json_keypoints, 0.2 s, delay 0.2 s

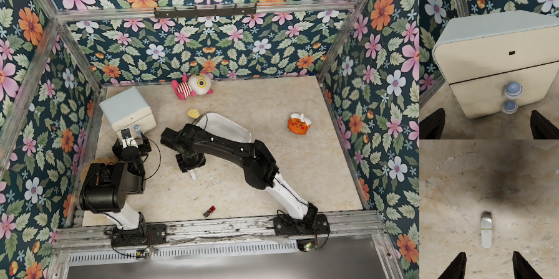R 242 100 62, -1 1 -100, 30 -95 -1, 48. L 371 351 101, 93 29 -23, 28 -96 -8, 92. Camera -151 41 994, 49 -2 -87, -6 -100 -1
{"right": {"points": [243.3, 99.0, 181.5, 231.6, 132.7, 62.0, 252.2, 68.1, 61.0]}, "left": {"points": [259.4, 316.1, 128.3, 386.5, 297.6, 96.4, 355.4, 404.3, 105.5]}}

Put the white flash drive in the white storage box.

{"right": {"points": [237.1, 101.3, 168.3, 225.7, 132.3, 48.1, 245.1, 67.6, 48.5]}, "left": {"points": [259.5, 316.1, 128.4, 386.6, 297.6, 96.5, 355.4, 404.4, 105.7]}}
